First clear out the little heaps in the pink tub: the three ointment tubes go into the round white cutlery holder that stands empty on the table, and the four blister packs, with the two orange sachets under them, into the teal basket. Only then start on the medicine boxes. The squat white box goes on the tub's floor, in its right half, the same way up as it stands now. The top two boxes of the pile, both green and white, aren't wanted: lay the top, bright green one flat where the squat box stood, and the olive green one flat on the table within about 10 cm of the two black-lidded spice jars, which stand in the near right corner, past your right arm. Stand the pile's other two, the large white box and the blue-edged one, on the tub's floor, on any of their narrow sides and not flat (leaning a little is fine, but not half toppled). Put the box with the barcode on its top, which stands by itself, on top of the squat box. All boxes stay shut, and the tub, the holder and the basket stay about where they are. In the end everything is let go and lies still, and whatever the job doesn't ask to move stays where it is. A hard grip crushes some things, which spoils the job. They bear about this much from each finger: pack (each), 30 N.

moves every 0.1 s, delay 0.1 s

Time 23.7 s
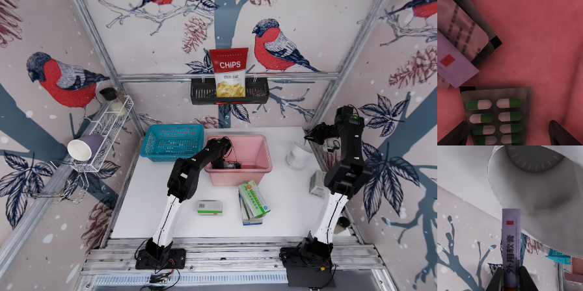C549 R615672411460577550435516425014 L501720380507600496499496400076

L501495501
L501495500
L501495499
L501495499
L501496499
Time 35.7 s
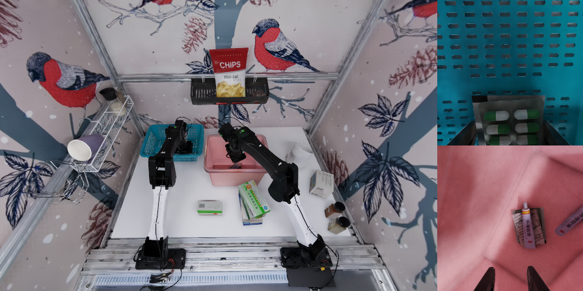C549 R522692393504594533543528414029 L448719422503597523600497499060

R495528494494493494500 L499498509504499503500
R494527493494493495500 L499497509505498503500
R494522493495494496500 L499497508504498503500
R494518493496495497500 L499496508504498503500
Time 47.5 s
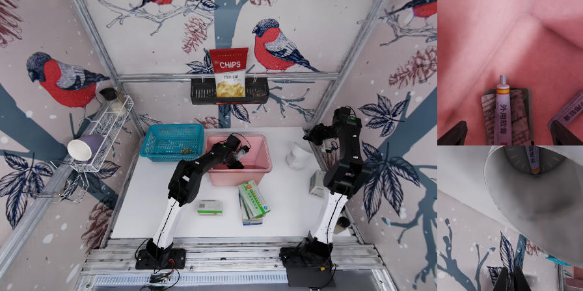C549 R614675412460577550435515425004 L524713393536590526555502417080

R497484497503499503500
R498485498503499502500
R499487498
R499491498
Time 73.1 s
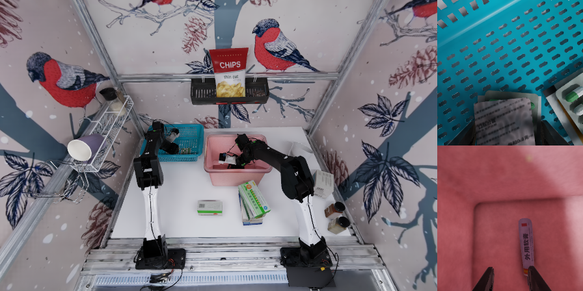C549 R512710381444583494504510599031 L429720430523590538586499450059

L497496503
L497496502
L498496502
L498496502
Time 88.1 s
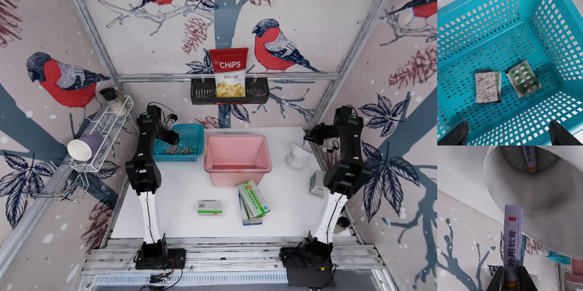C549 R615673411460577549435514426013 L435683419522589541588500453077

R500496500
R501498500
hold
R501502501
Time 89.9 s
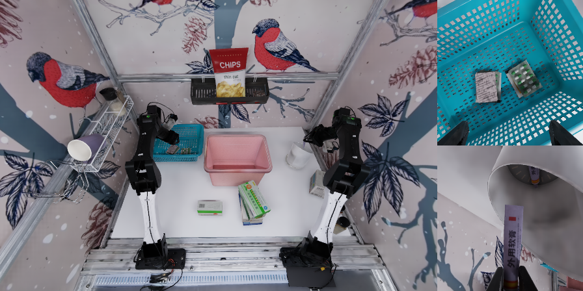C549 R616678411462580546441517421013 L435683419522589541588500453077

R505534499493496497500
R504532499493496497500
R504534499493496497500
R503530498493497498500
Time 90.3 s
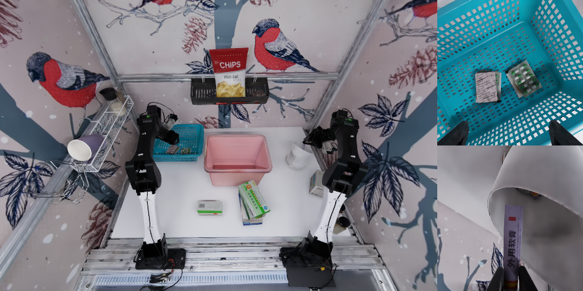C549 R617683411462582543444517419013 L435683419522589541588500453077

R503527497494497498500
R502526497494497498500
R503528497493498499500
R503530498493498499500
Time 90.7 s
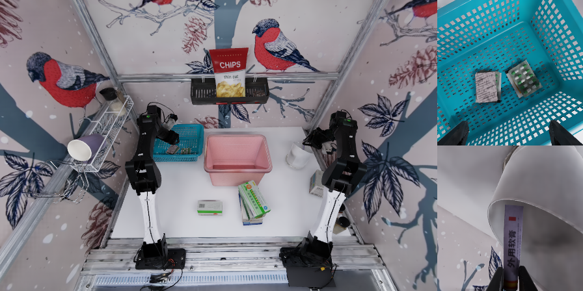C549 R618685412463583542446517418013 L435683419522589541588500453077

R503531498493498499500
R502527498494498499500
R502522497494499499500
R502521497495499499500
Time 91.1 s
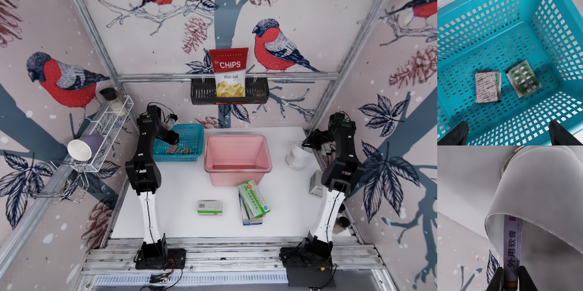C549 R618688412463584540446516417013 L435683419522589541588500453077

R502521497495499499500
R501521498495499499517
R501520498495499499517
R501518498495499500510
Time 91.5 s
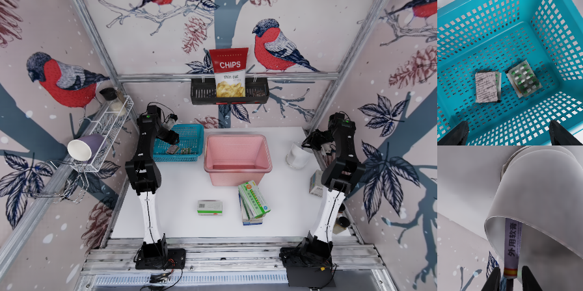C549 R618689411463584540447516417024 L435683419522589541588500453077

R500515498496499500500
R500508498
R499499498
R499496498
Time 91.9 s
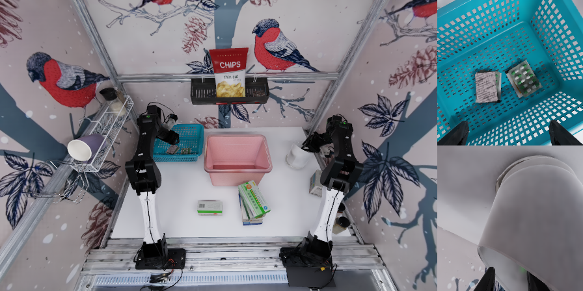C549 R619694411463586536447513416029 L435683419522589541588500453077

R499496499
R499496499
R499496499
R499496500
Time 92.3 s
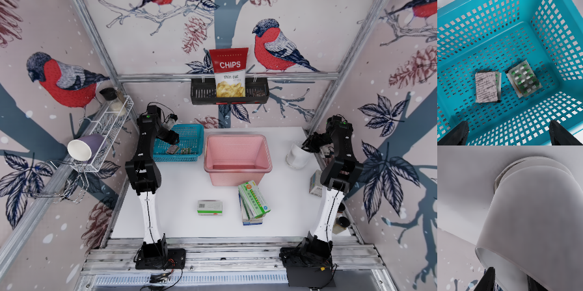C549 R618694411463586535447512416029 L435683419522589541588500453077

R500496501
R499496501
R500496501
R500496501
R500496501
R500496501
R500496501
R499497500
hold
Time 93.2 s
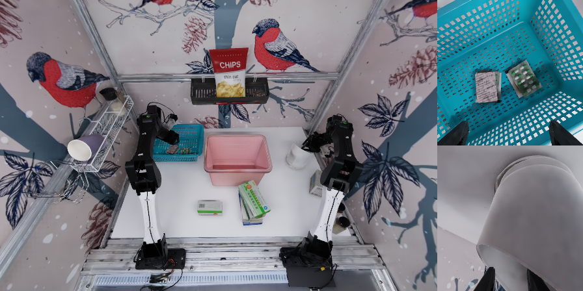C549 R619694411463586536448513416029 L435683419522589541588500453077

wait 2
R497490499501502503500
R494481499502504504500
R493472499503506505500
R492465499504507506500
R492464499505507507500
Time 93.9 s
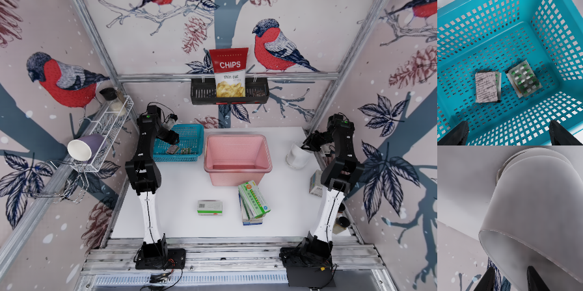C549 R618689411463584539445513418029 L435683419522589541588500453077

R492466499505507507500
R493468499505506506500
R494469499505506506500
R493471500506501503500
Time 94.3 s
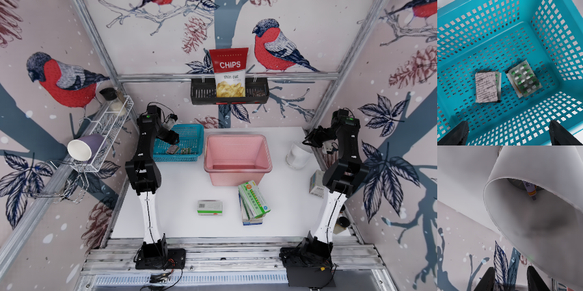C549 R616679410462581545439515422029 L435683419522589541588500453077

R493473500508497500500
R491479499509490496500
R489482497511484492500
R486484497512479489500
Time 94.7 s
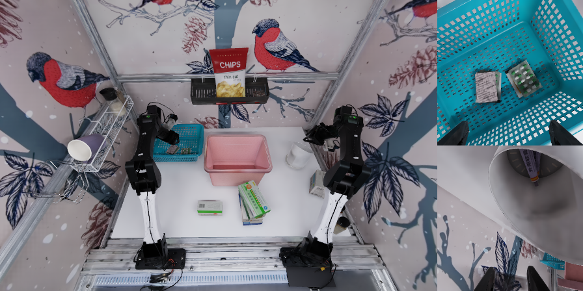C549 R614673410461578549442520421029 L435683419522589541588500453077

R484487496512476487500
R482489495512475487500
R482490494512475486500
R482490493512476486500
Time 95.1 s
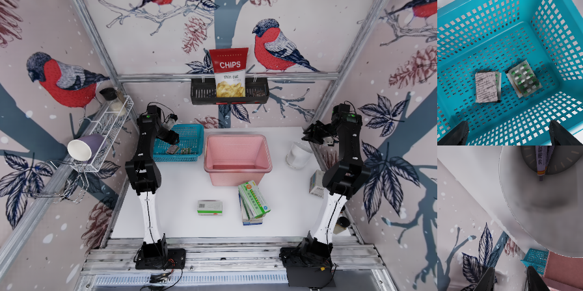C549 R610669409460578548463534414029 L435683419522589541588500453077

R481490493512476486500
R481491494512477485500
R482493495512477485500
R482494495511477485500
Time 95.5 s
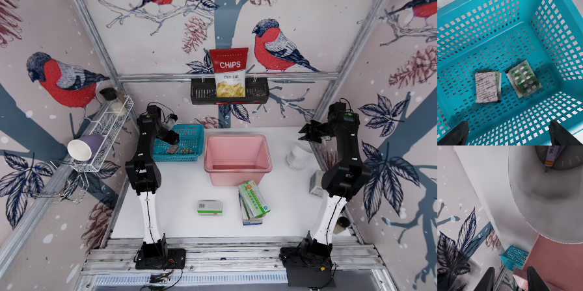C549 R603666407458578546489546412029 L435683419522589541588500453077

R483493496512477485500
R482494496512477485500
R481494494511477485500
R481494494512477484500
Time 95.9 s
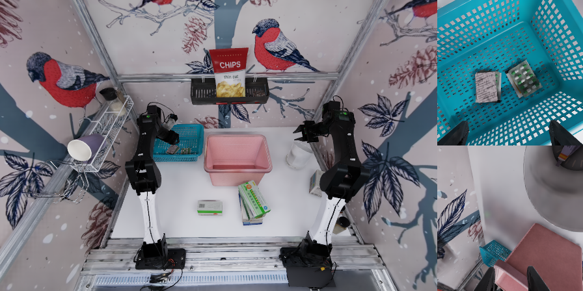C549 R596664405457579544515554417029 L435683419522589541588500453077

R481494494512478484500
R481495494511478485500
R481493497512478485500
R481494497512477485500
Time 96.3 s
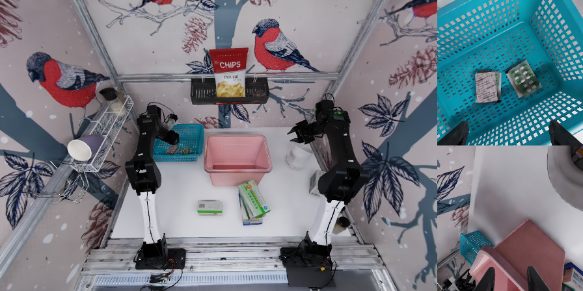C549 R588662402458581541540558429029 L435683419522589541588500453077

R480495496511477485500
R480494495511477485500
R480495494511477485500
R480494494511477485500
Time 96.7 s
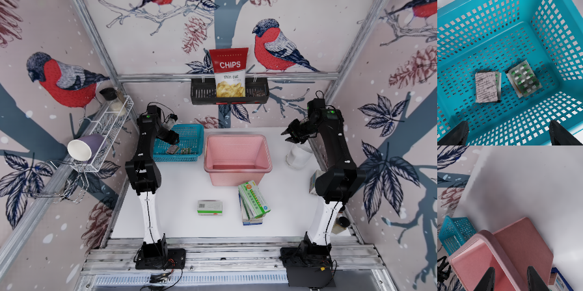C549 R580661401459582539562557447029 L435683419522589541588500453077

R480494494511478485500
R480495494510478485500
R480496495510478485500
R480496495510477485500
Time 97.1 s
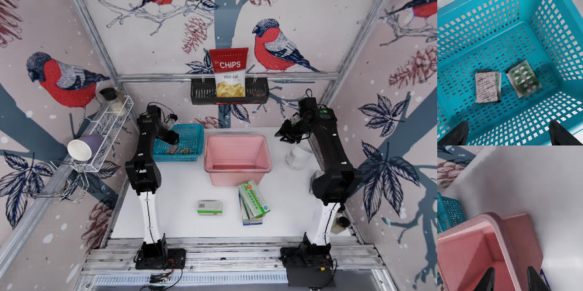C549 R571659398461584537580551468029 L435683419522589541588500453077

R480494496510477485500
R480493497511477486500
R480495498510477486500
R481501499509477485500
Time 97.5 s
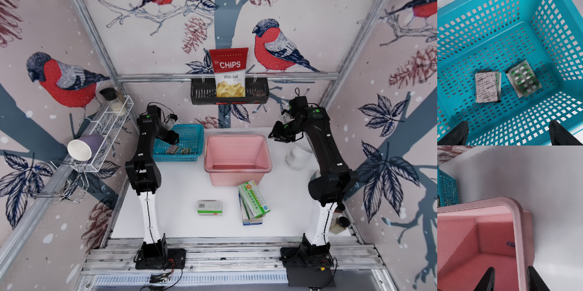C549 R563657396463586536590542493029 L435683419522589541588500453077

R481503500509477485500
R481509502507477485500
R480513502506477485500
R481516504506477485500
